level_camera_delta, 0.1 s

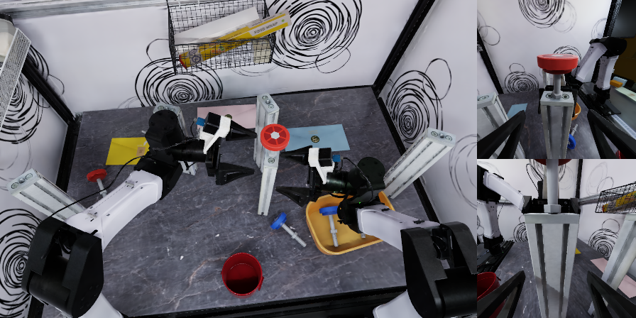R 99 634 327, -98 -4 18, 18 0 98, 89. L 16 555 335, 100 -1 -8, -8 -2 -100, 92. Camera 865, -1 87 50, 100 1 0

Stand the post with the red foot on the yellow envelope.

R529486491504507502501 L490534498502505498501
